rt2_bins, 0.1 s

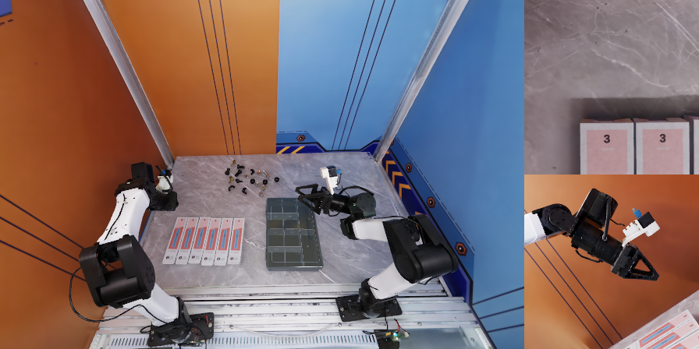R 297 -118 271, 26 95 19, 81 -11 -57, 89. L 387 359 165, 44 -6 -90, -13 -99 0, 37. Camera -123 35 847, 67 -4 -74, -10 -99 -3

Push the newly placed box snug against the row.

0 128 128 128 128 128 128 17 125 129 134 126 116 128 155
